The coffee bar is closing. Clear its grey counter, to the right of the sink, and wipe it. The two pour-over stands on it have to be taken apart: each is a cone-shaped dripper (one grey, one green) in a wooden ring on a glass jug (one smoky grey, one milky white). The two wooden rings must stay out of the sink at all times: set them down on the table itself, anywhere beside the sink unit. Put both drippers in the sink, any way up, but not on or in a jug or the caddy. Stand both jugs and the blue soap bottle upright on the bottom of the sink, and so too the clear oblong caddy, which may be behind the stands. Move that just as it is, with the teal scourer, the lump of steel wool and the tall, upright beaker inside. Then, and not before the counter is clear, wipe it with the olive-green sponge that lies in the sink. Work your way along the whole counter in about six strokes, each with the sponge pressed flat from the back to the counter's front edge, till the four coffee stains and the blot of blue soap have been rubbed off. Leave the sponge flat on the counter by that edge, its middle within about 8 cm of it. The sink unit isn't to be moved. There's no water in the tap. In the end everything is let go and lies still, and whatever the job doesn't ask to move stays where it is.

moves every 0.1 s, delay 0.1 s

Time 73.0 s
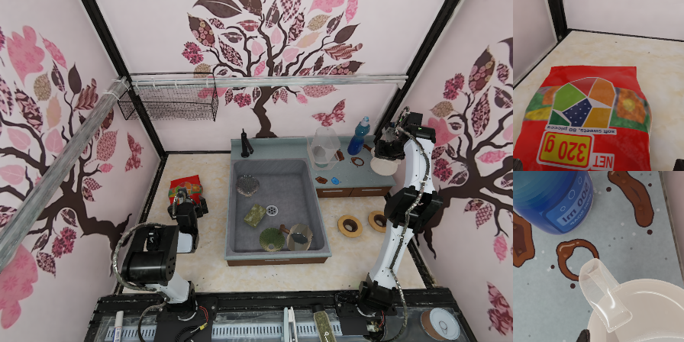C550 R627670413497587549599511487012 L424700378469532590595504531095

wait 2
R489492494500497499490
R477484488500495499490
R465477481500494500490
R456468474501493500490
R447464471503495499490
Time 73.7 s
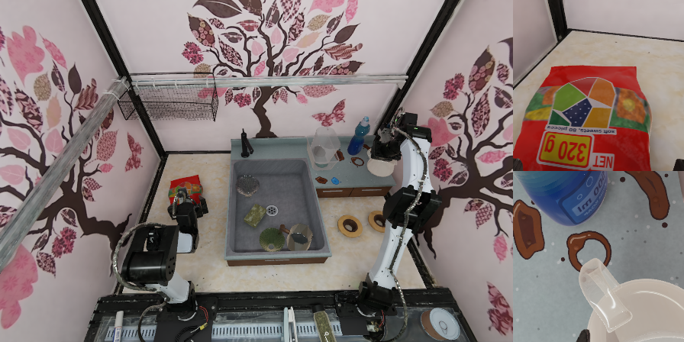C550 R619670410494589546599511491012 L424700378469532590595504531095

R441468470504497499490
R432478471504499499490
R427486475504500499490
R426492478505501499490
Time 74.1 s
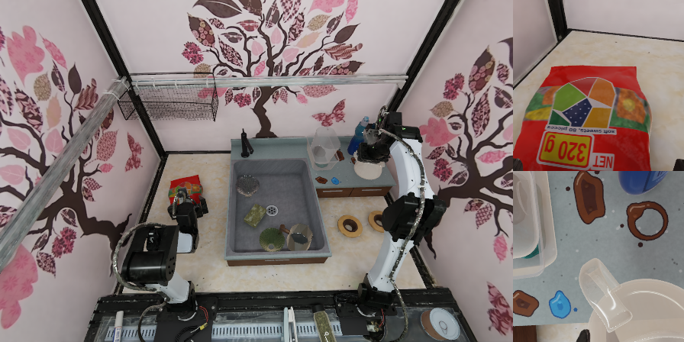C550 R597664399492589544599510497012 L424700378469532590595504531095

R428494479505503499490
R429494479506504500490
R431494480506505500490
R432496479506505500490
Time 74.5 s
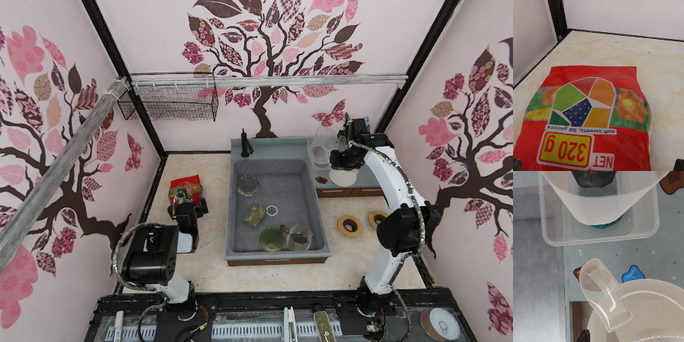C550 R569665391491589544600510501012 L424700378469532590595504531095

R433499478506505500490
R435506476505505500490
R437510475505505500490
R444519473505503501490
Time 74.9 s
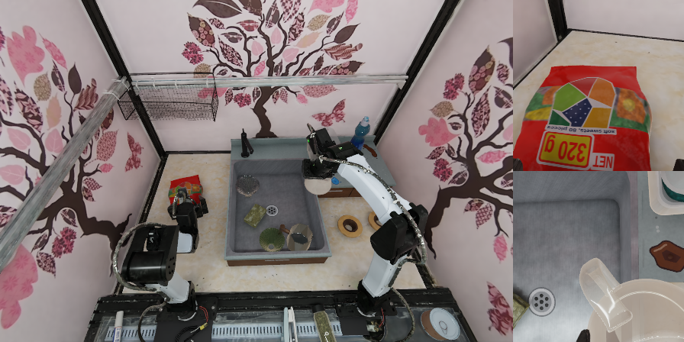C550 R544669382490589544599509504012 L424700378469532590595504531095

R450528473505502501490
R468543474505500501490
R481549477506499501490
R491549482508496503490
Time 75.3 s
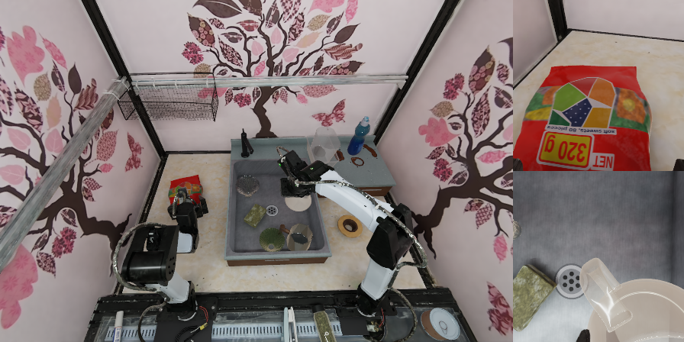C550 R529686370490591540599507509012 L424700378469532590595504531095

R492545487509493504490
R493532498510493505490
R491522505510494505490
R491512509509496505490
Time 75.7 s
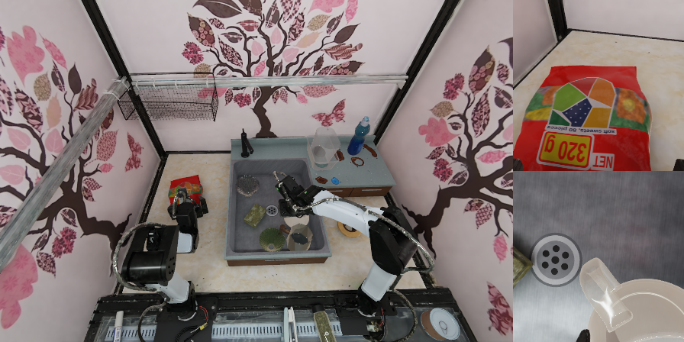C550 R529703365488591541599507513012 L424700378469532590595504531095

R493512508508497504490
R496509504505497503490
R499508501503498501490
R499505500
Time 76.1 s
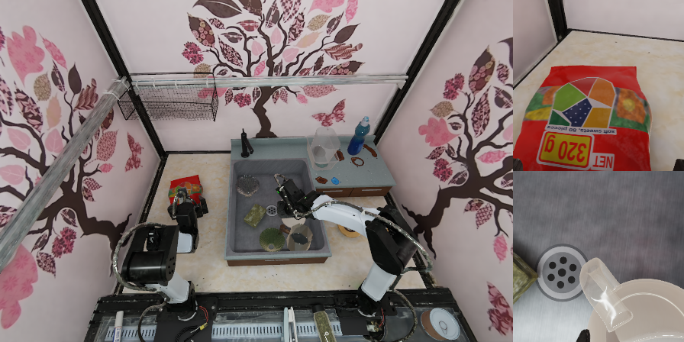C550 R527705367484588545598510515012 L424700378469532590595504531095

R500504500
R501505499
R502505499
R502505498
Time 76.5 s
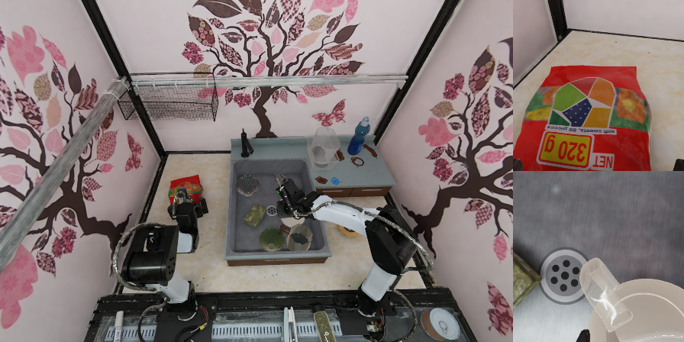C550 R527705367483587546598511516012 L424700378469532590595504531095

R502504498
hold
hold
R501501499
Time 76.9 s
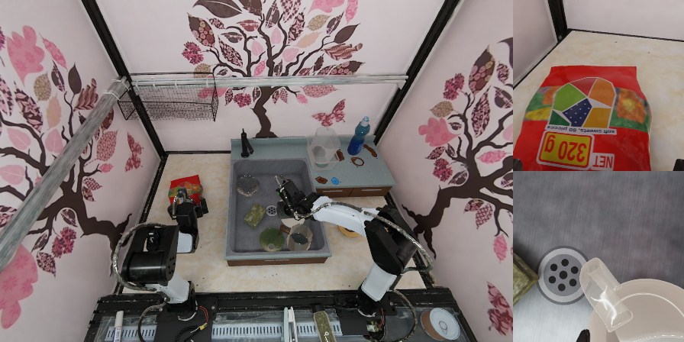C550 R527705367483587546598510516012 L424700378469532590595504531095

R502501499
R502501499
R502501499
R502501499
R502501499
R502501499
R502501499
R502501499500500499521
R501501499500500499521
R501501499500500500517
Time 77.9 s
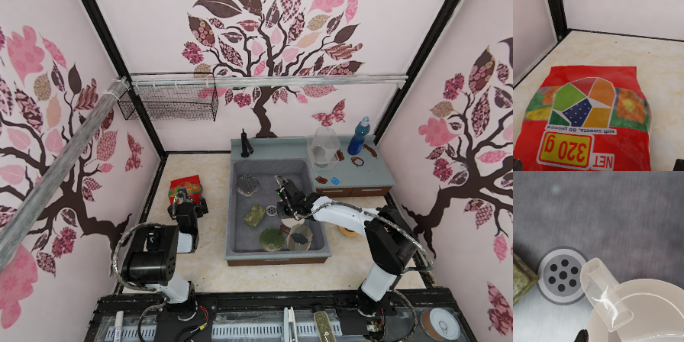C550 R528706367484587547598509516031 L424700378469532590595504531095

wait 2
R498499499
R501488493
R503478487
R505466481
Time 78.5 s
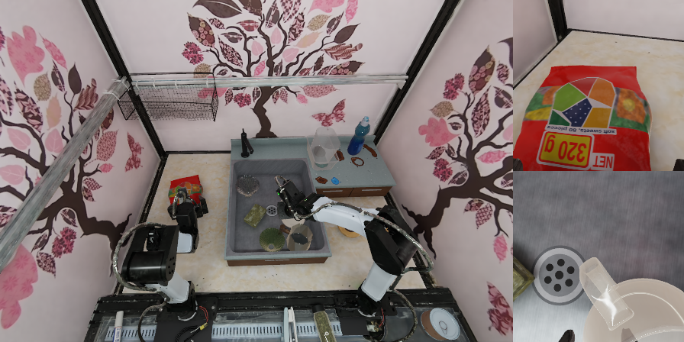C550 R528705366484587547598509517032 L424700378469532590595504531095

R507459478500500500500
R514453488500502498500
R519447500501503495500
R527438521503504494500
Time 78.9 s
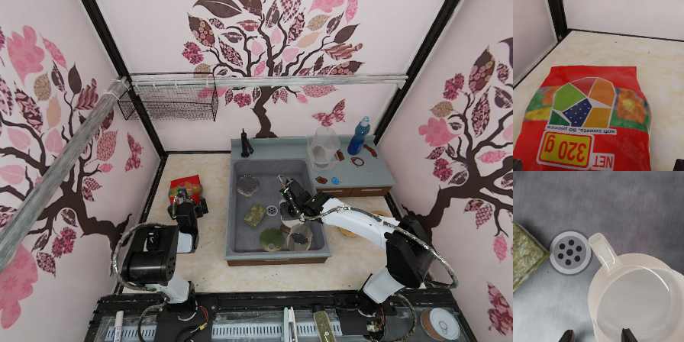C550 R530692361484587547598509518032 L424700378469532590595504531095

R535434533503504493500
R545439545503504491500
R547449549502503489500
R545464553501502486500
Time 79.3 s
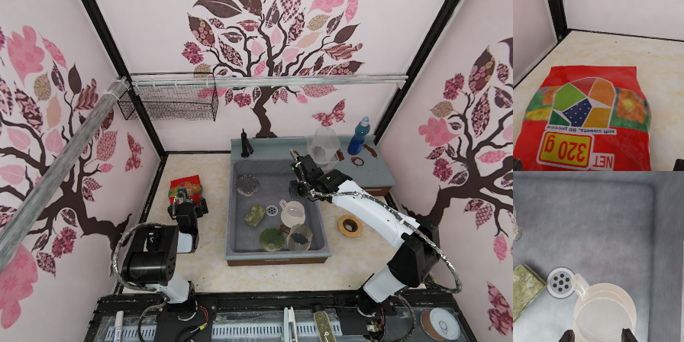C550 R540669375488583555599506513032 L424700378469532590595504531095

R543474555500501483500
R540475557500501483500
R539472558502501484500
R534476548501501486500
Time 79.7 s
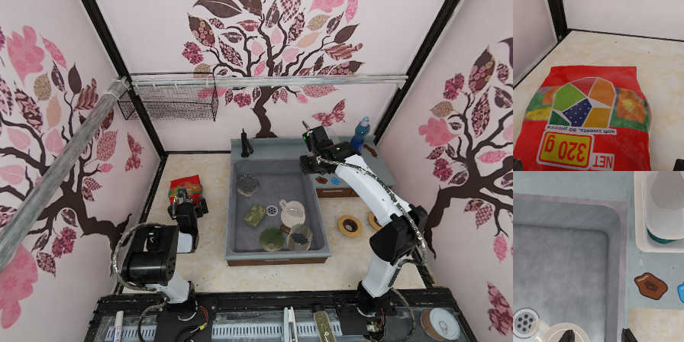C550 R552659395500581558599493509032 L424700378469532590595504531095

R529483537500501488500
R519495518498500491500
R513503506496500494500
R508507498496500496500
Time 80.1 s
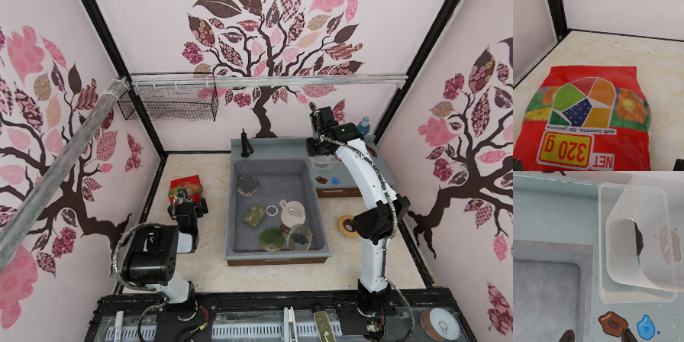C550 R558654405507580560598485508032 L424700378469532590595504531095

R506504501498501497500
R504503503
R504502504
R503502504
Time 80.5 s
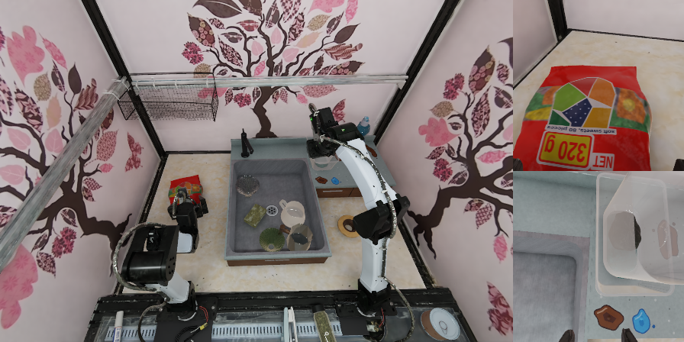C550 R559654404509580559598483509032 L424700378469532590595504531095

R502502503
hold
hold
hold
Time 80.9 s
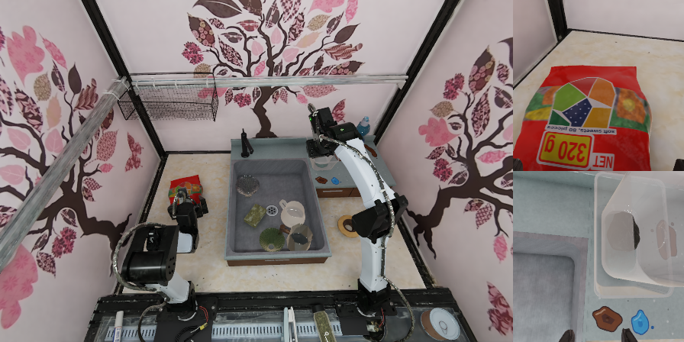C550 R559655405510580559598482508032 L424700378469532590595504531095

R501510507500500500492
R501520512500500500492
R502534521500500501495
R503543527
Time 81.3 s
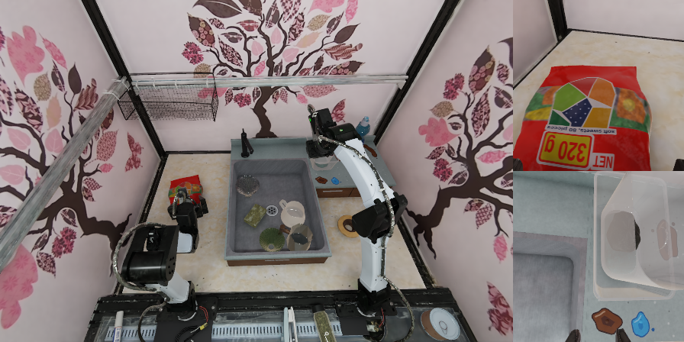C550 R560660406511581557598481509024 L424700378469532590595504531095

R502542530502500502500
R499542532503500502500
R496535527503499503500
R495528523503499503500
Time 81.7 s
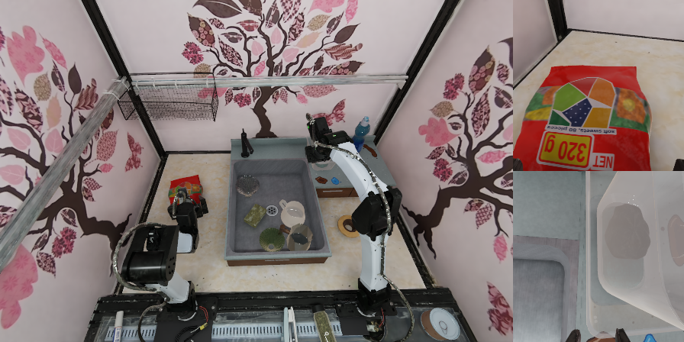C550 R562673413513582556598480507024 L424700378469532590595504531095

R496521518503498503500
R497517516503499503500
R497513511502499503500
R496510507502499503500
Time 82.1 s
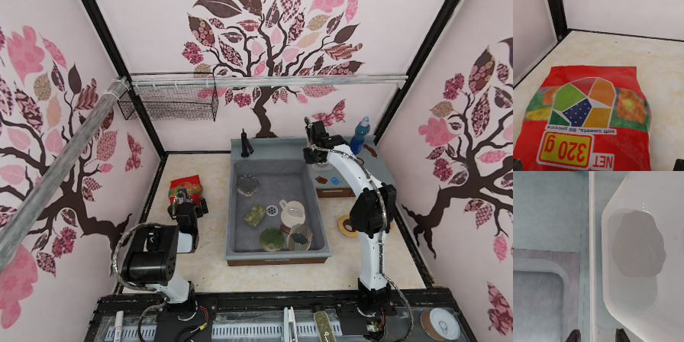C550 R562678418512581558598480506024 L424700378469532590595504531095

R496508504501498502500
R496506502
R496503502501499503500
R497503502501499503500
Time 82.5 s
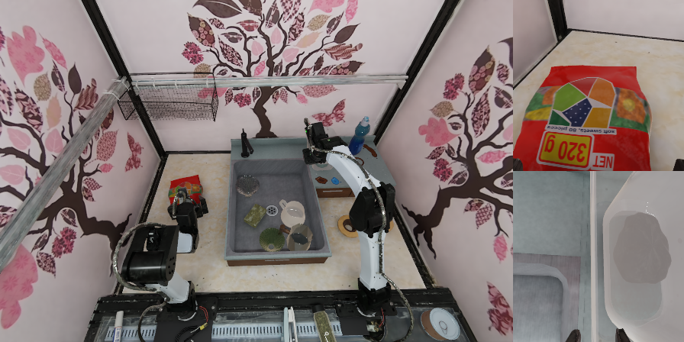C550 R562679418512581558598480507024 L424700378469532590595504531095

R497502501
hold
R499497501
R500497500
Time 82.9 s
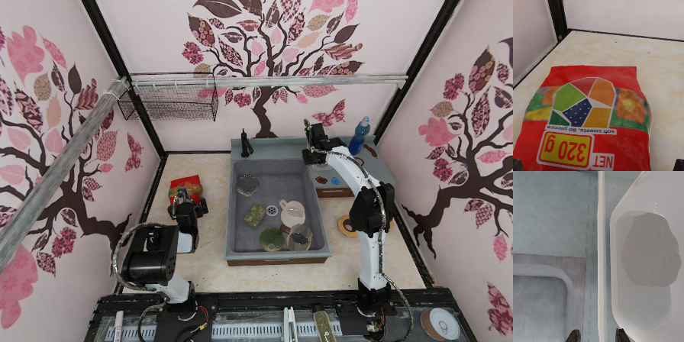C550 R561681419510581558598482508024 L424700378469532590595504531095

R501498499
R501498499
R501498499
R501496499
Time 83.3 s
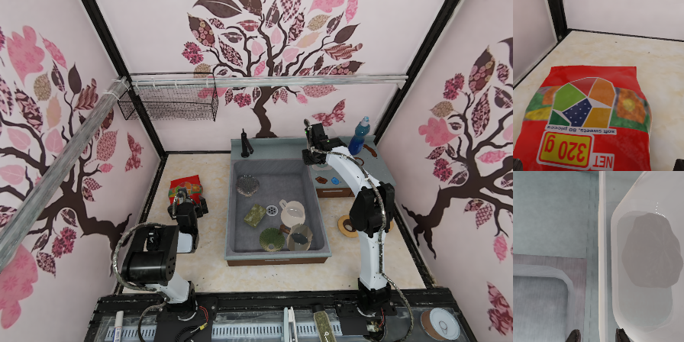C550 R561681419510581558598482508024 L424700378469532590595504531095

R501497499
R501497499
R500497499500500500476
R500496500500500500476
R500497499500500500491
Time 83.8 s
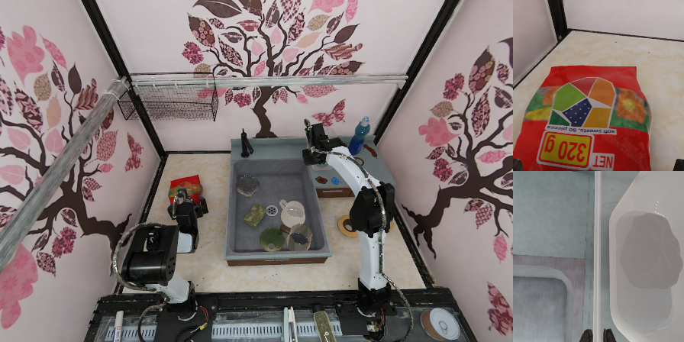C550 R561681419510581558598483508003 L424700378469532590595504531095

R500497499
R500497499
R500497499
R500487499
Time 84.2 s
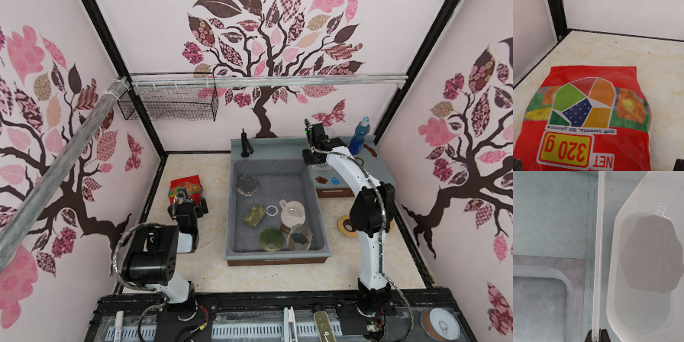C550 R561681419510581558598483508003 L424700378469532590595504531095

R500477499
R500468501
R499466505
R500484505
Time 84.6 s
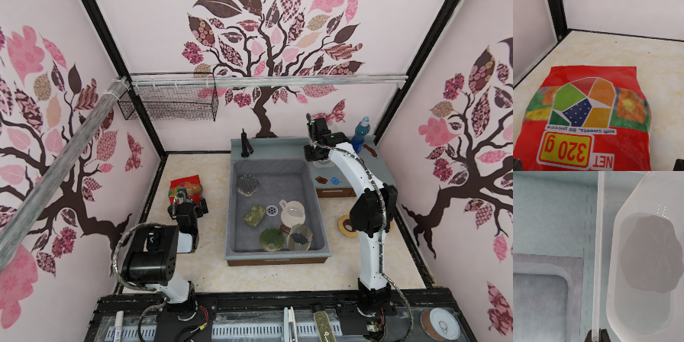C550 R561669418509579560598484508003 L424700378469532590595504531095

R500504503497500498498
R501517502496500498498
R500518504497500498498
R499513507
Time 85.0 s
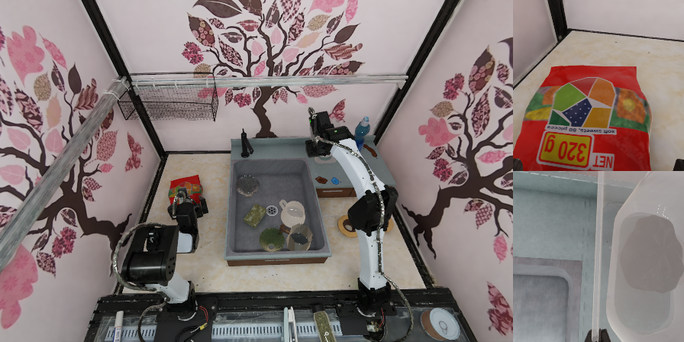C550 R561667417509580559598483508003 L424700378469532590595504531095

R499512507
R499512507
R500508506
R500503505
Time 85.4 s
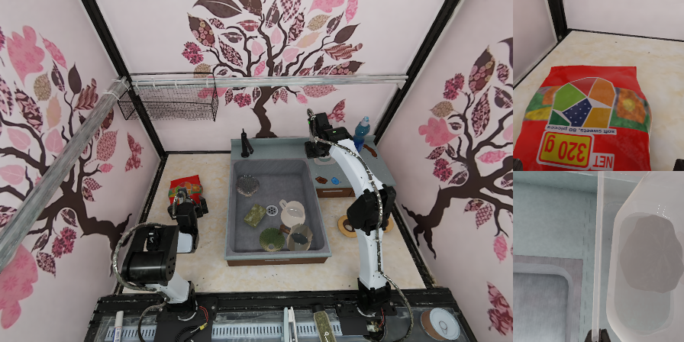C550 R561670418509582557598483508003 L424700378469532590595504531095

R500498504
R500496503
R501497502
R502498501
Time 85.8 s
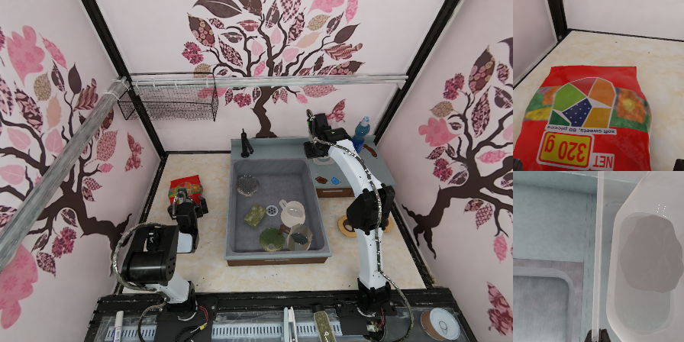C550 R561670419509581558598483508003 L424700378469532590595504531095

R501499500
hold
hold
hold
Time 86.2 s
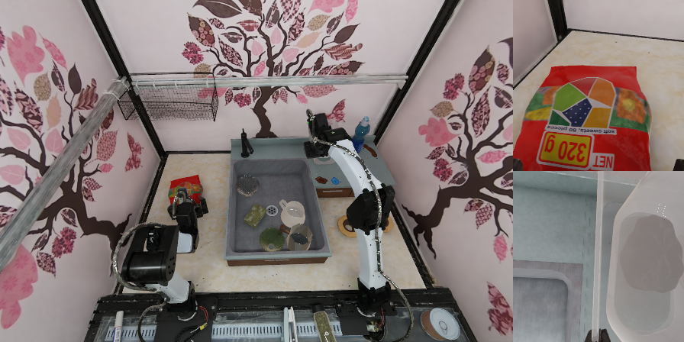C550 R561670419510581558598482508003 L424700378469532590595504531095

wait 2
R489498492
R478497484
R463496472
R450490463501501502498
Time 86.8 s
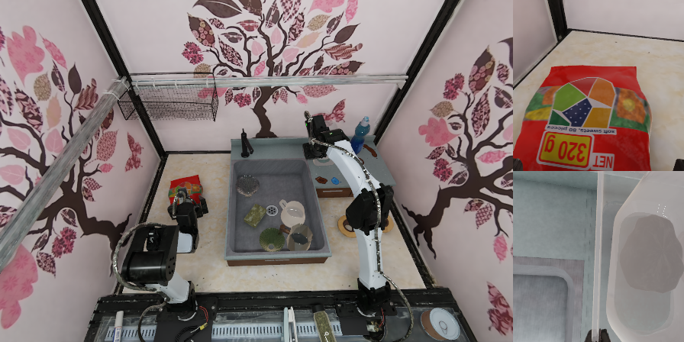C550 R557674416512582556598480509003 L424700378469532590595504531095

R447483457503503503498
R451477455505506503498
R459481454505509503498
R464488454504511502498
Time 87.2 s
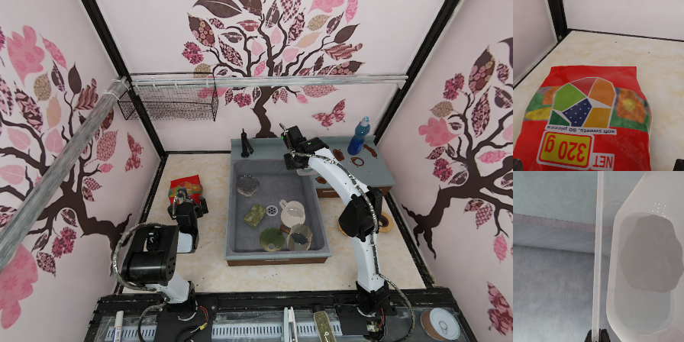C550 R537675404510582557598481511003 L424700378469532590595504531095

R469501459502513501498
R473510464502513501498
R484525477501513500498
R494541488500512499498
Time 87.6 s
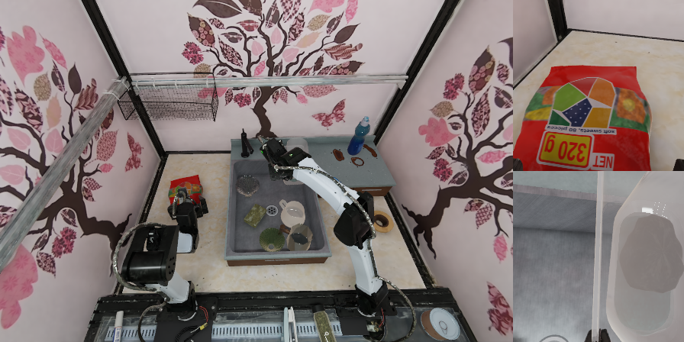C550 R523679393512581557598483504003 L424700378469532590595504531095

R500551498501511499498
R502558503502509499498
R502552504502506499498
R502542504502504500498
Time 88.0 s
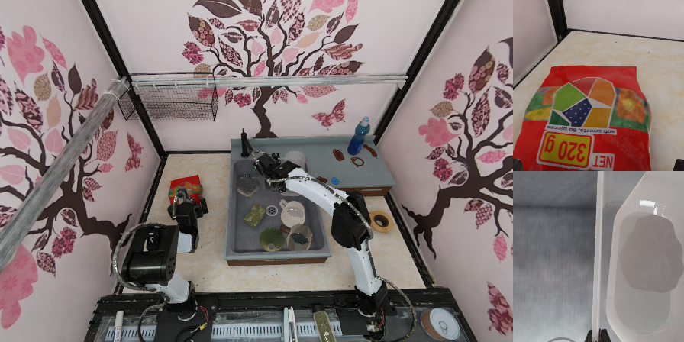C550 R523697391517582554598481498003 L424700378469532590595504531095

R500527505503503501498
R500519505504503501498
R501512503503503500498
R504510501501503498498
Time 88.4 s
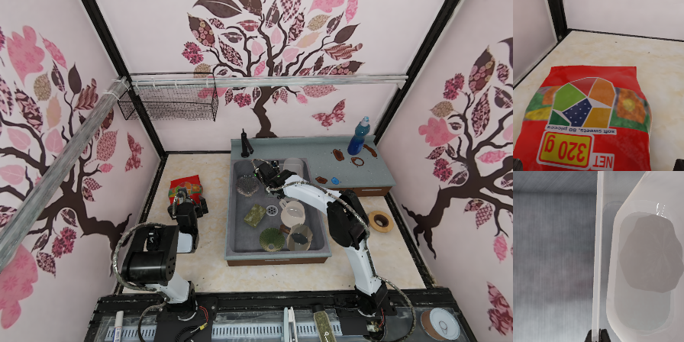C550 R522703393515581557599484497003 L424700378469532590595504531095

R505507499500503497498
R506505498499503497498
R507505498499502497498
R506504498499502497498
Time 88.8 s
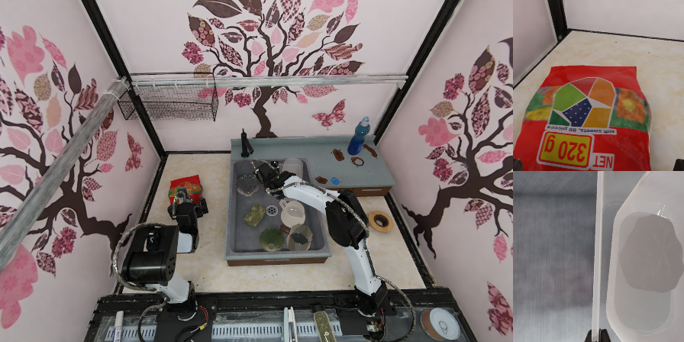C550 R522704393515581557599484496003 L424700378469532590595504531095

R506504497499502497498
R505504497499502497498
R504503497
R503502497
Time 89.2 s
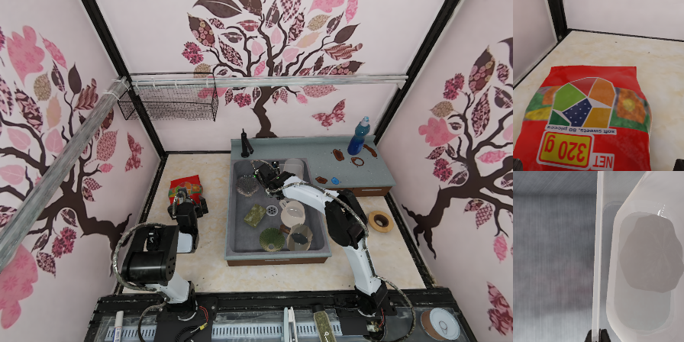C550 R523705393518580557598482494003 L424700378469532590595504531095

R502500498
hold
hold
hold
